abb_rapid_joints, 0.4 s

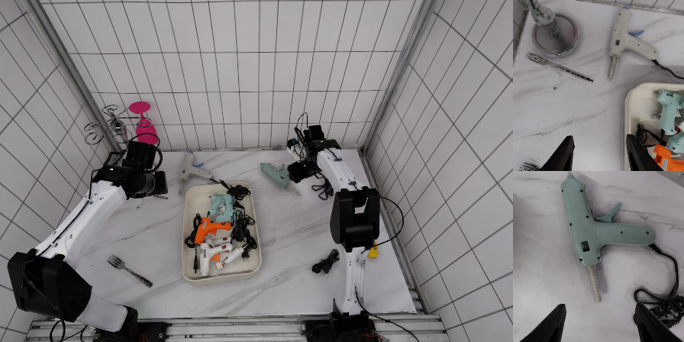R joints 6 122 110 -54 -9 -21, 502 -227 120, 37 19 -91, 48 -88 1, 67. L joints -12 87 82 -53 -12 -19, 383 259 214, 55 9 -83, 17 -99 0, 51. Camera -134 -61 891, 65 0 -76, -1 -100 -1
T_ROB_R: MoveAbsJ [5.7,122.5,109.8,-53.8,-8.8,-20.9], vmax, fine, tool0;
T_ROB_R: g_MoveTo 66.9;
T_ROB_L: MoveAbsJ [-12.3,87.2,81.9,-52.7,-12.0,-18.6], vmax, fine, tool0;
T_ROB_L: g_MoveTo 51.0;

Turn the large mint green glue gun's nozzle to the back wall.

T_ROB_R: MoveAbsJ [6.4,128.2,118.1,-58.9,-12.8,-28.8], vmax, fine, tool0;
T_ROB_R: g_MoveTo 68.1;
T_ROB_L: g_MoveTo 51.8;
